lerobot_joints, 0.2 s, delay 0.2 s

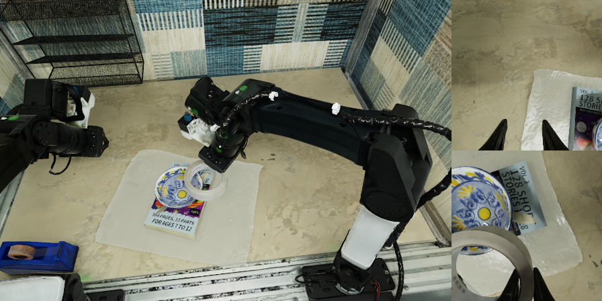R joints 47 97 84 -60 0 -3, 259 -30 146, 19 21 -96, 76 -65 1, 15. L joints -7 72 61 -44 3 2, 328 251 178, 55 -13 -82, -19 -98 3, 35. Camera -136 -15 718, 60 -6 -80, -11 -99 -1
{"right_j1.pos": 47.4, "right_j2.pos": 97.2, "right_j3.pos": 84.1, "right_j4.pos": -59.9, "right_j5.pos": 0.4, "right_j6.pos": -2.8, "right_grip.pos": 17, "left_j1.pos": -6.8, "left_j2.pos": 71.8, "left_j3.pos": 60.9, "left_j4.pos": -43.5, "left_j5.pos": 3.3, "left_j6.pos": 1.7, "left_grip.pos": 38}

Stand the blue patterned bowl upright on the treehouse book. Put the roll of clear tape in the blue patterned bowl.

{"right_j1.pos": 47.5, "right_j2.pos": 97.2, "right_j3.pos": 84.1, "right_j4.pos": -59.9, "right_j5.pos": 0.4, "right_j6.pos": -2.8, "right_grip.pos": 0, "left_j1.pos": -5.7, "left_j2.pos": 73.7, "left_j3.pos": 62.1, "left_j4.pos": -44.9, "left_j5.pos": 3.0, "left_j6.pos": 5.1, "left_grip.pos": 40}
